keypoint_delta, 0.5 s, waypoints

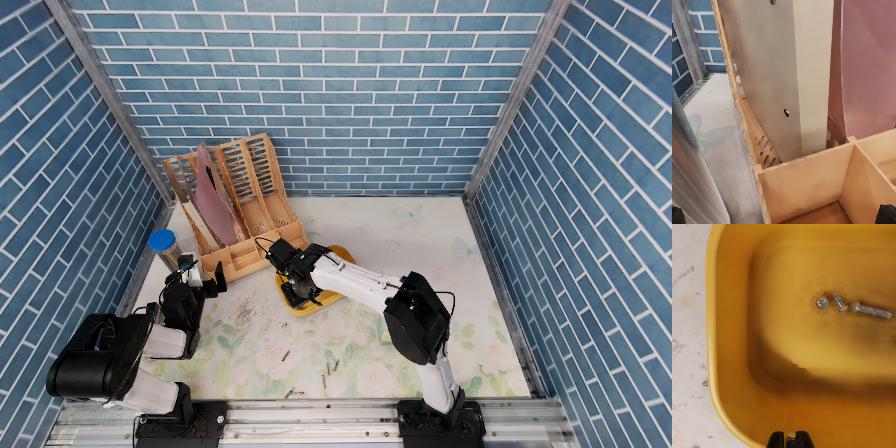R -86 798 402, -13 97 22, 84 -1 55, 8. L -378 783 480, -13 20 97, 99 3 13, 93. Camera 901, 0 77 63, 100 -1 0

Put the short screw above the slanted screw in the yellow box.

R497555559512500504502500494
